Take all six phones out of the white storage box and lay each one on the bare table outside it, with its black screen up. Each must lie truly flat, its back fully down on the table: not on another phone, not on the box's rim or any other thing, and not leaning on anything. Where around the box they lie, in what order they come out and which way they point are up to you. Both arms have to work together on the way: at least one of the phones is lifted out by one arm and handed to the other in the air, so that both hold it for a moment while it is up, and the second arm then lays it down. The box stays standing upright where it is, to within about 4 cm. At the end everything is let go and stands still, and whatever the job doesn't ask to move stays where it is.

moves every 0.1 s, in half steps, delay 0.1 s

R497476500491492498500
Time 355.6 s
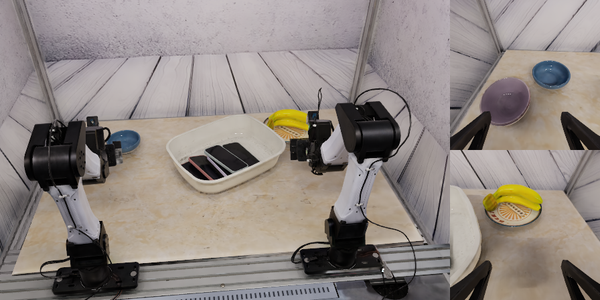C537 R566691512505545589600492499088 L399683497473538588596507527087

R492454501483484499500
R455426507468470497500
R423412512460460495500
R381454506445454494500
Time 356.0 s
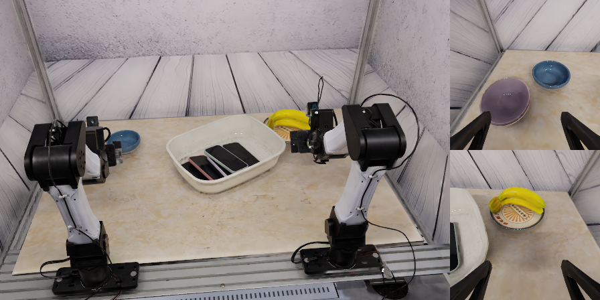C537 R563682515499550587599492506088 L399683497473538588596507527087

R350504487435450491500
R339546478428452490500
R344558475428456487500
R350548480434458489500
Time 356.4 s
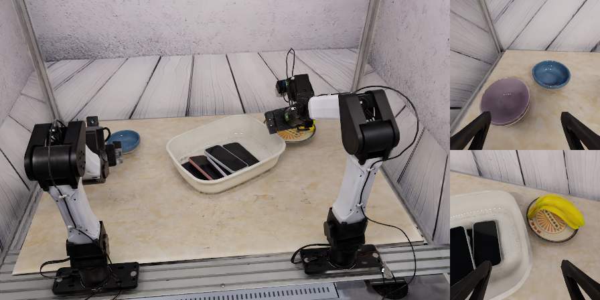C537 R539675519480569570594493533088 L399683497473538588596507527087

R352532484438460490500
R362534482442460491500
R373540478444462490500
R392548471446464489500
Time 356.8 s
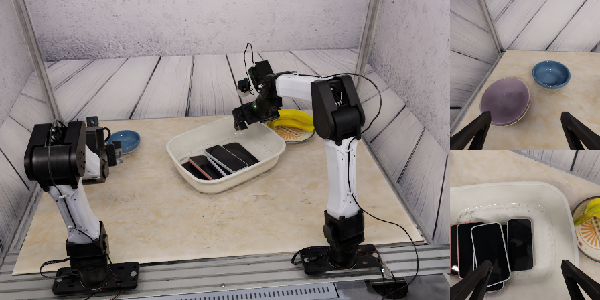C537 R516678523472583548586500551088 L399683497473538588596507527087

R405548471449466489500
R426544465455470492500
R441538464460474493500
R462538461467480493500
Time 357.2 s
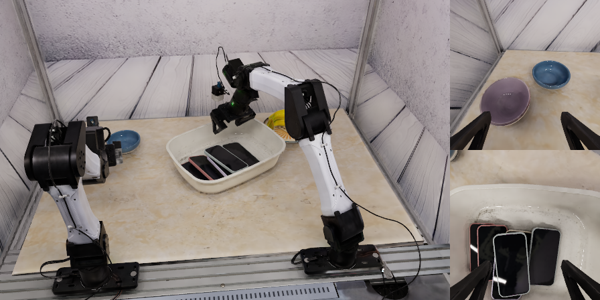C537 R497685525468592524576510564088 L399683497473538588596507527087

R472536464474484494500
R487538463478488495500
R491534470485492496500
R493522476490494497500
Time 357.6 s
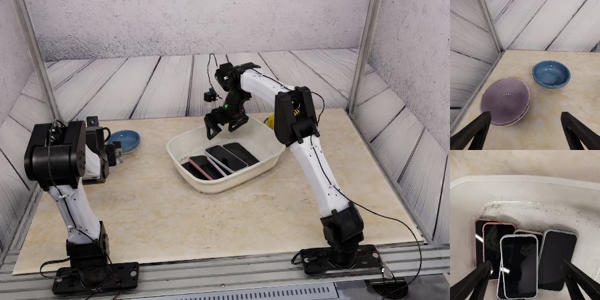C537 R493689523469594513573515567088 L399683497473538588596507527087

R494516482491494498500
R493512484493494499500
R493512484493494499500
R493512484493496499500
R494512485493496499500
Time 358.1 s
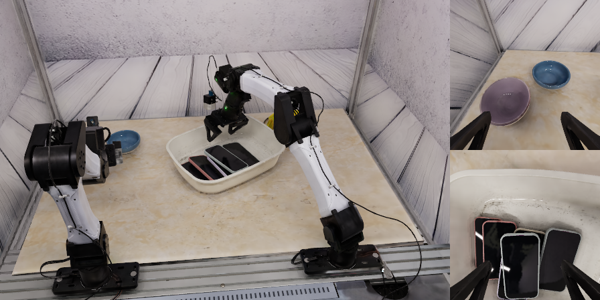C537 R493690522469594511572516567088 L399683497473538588596507527087

R495510488494496498500
R495508491
R497502495
R500496497
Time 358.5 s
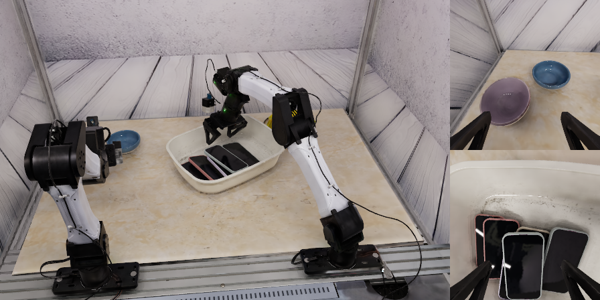C537 R492692520470595508571517568088 L399683497473538588596507527087

R502494501
R500494503
R500494503
R500494503
R500496503
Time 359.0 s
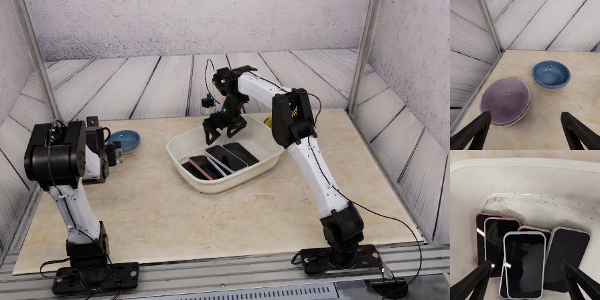C537 R492692520470595507571517568088 L399683497473538588596507527087

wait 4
R498518496497500497500
R495534491493500496500
R493546486491498495500
R491554485489498494500
R490554484489498494500
R493544486491500495500
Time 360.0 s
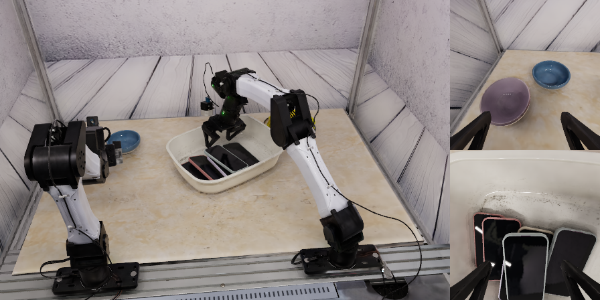C537 R491695519471595506571517569088 L399683497473538588596507527087

R496536489493500496500
R499534492493500496500
R501536493493500496500
R502540491493502496500
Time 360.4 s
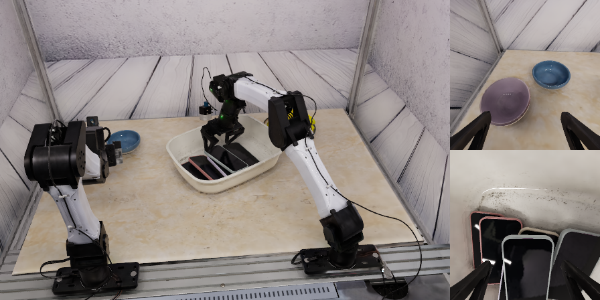C537 R491698518472596503570518569088 L399683497473538588596507527087

R502540491493502496500
R501534493493502496500
R501528493494502498500
R499526494494502498500
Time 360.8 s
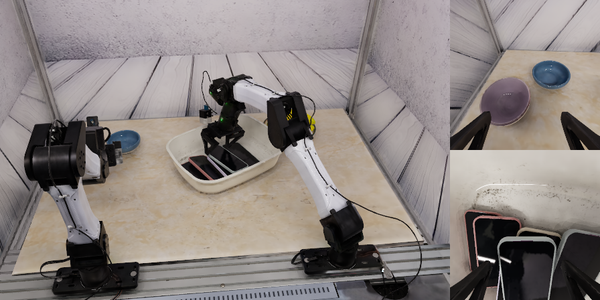C537 R491701518473596502571518568088 L399683497473538588596507527087

R499520494
R499520494
R501520496
R499518494
R501514496
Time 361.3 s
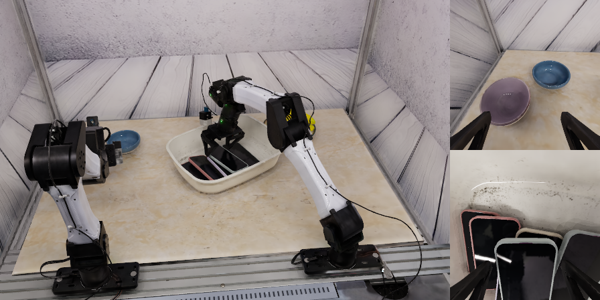C537 R491703517474596501571519568088 L399683497473538588596507527087

R500508497
R500504497
hold
hold
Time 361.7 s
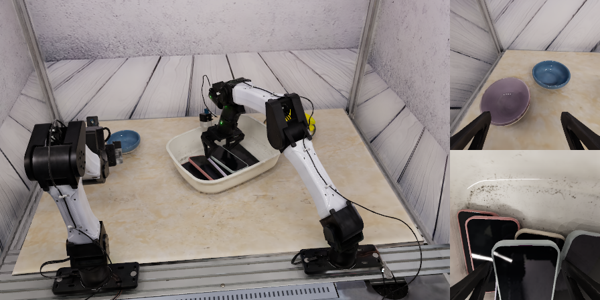C537 R491704517474597500571519567088 L399683497473538588596507527087

hold
hold
R500500500500498500460
R501500498500498500460
R500500500501500498460
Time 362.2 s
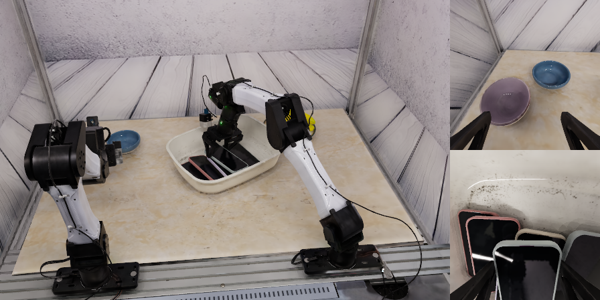C537 R491704517474597499571520567075 L399683497473538588596507527087

R500500500501500498460
R501500498501500498460
R501480498
R501462496501502498490
R500442490501520496490
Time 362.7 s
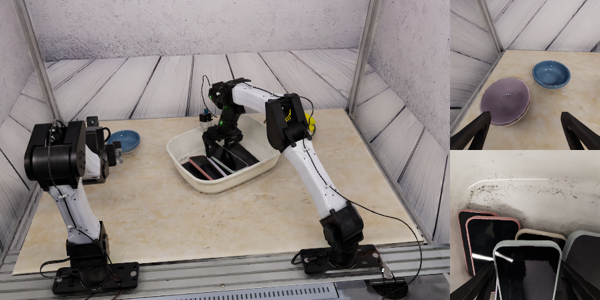C537 R491704517474597499571520567075 L399683497473538588596507527087

R500426487501540496490
R502414481501560493490 L519498487497508500500
R504394480504572493490 L539496472496516499500
R506380477506578492490 L578492443493532499500
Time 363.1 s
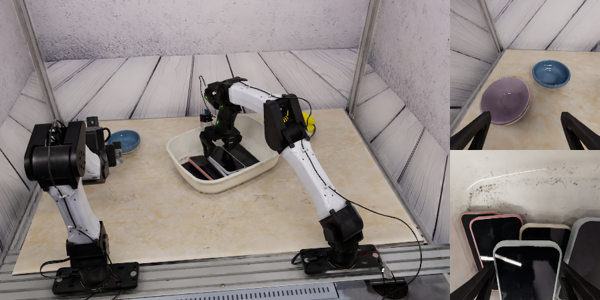C537 R490702514479598499582518554075 L399683496473539588596507526087

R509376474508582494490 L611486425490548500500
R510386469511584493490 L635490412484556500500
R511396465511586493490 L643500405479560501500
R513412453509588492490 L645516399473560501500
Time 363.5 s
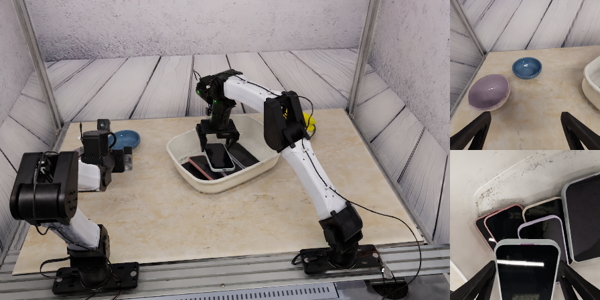C537 R489694509486599503596513526074 L412678487489538592599506509087

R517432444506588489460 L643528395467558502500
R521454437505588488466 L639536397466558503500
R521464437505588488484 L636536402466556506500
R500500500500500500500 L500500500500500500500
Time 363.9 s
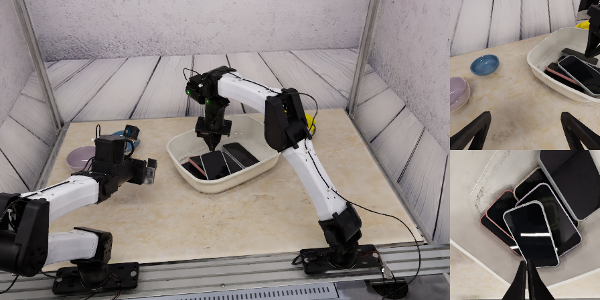C537 R488687497495600507599506484000 L440677471523546586596506471087

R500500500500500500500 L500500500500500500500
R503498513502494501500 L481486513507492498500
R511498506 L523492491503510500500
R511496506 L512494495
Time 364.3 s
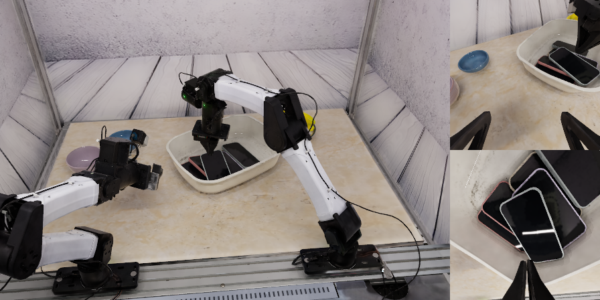C537 R486687495496600506598505481000 L441679470525549584595506469087

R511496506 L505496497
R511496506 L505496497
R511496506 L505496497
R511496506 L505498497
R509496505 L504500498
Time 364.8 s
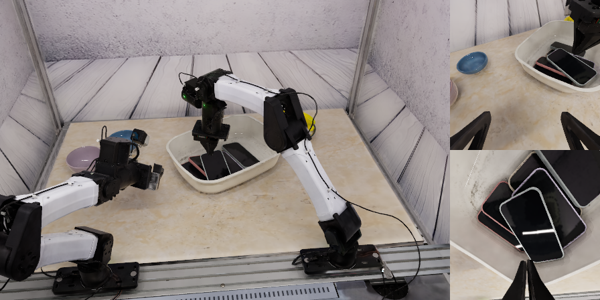C537 R486687495496600506598505480000 L442678469526548584594505468087

R507496504
R506496502
R505496504
R503496503
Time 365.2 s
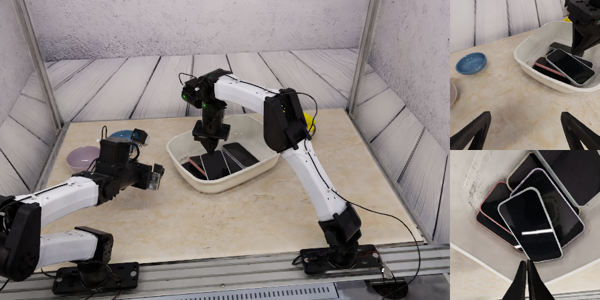C537 R487688495497600506598504480000 L443678469527548584594505467087

R503496503
R502496501
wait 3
R500500510504490498540
R500506518507482495540
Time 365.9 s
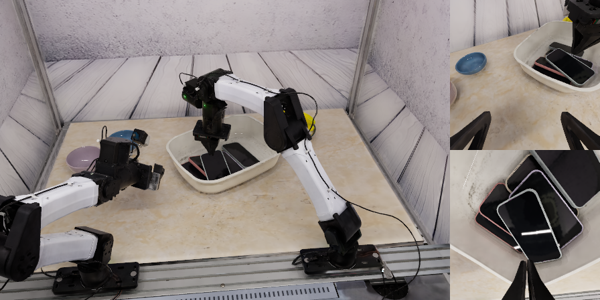C537 R487688495497600507598504480007 L443678469527548584594505467087

R502512535512468489540
R500520550518456484540
R501528552518452481540
R502534548517452480521
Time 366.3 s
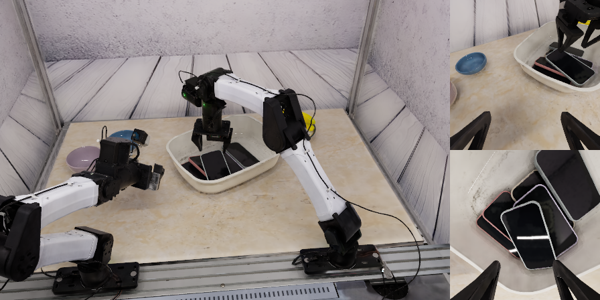C537 R488688499501599512600500493074 L443678469527548584594505467087

R497528544516458484505
R494520542515464489500
R492516538512470492500
R493516533511474493500
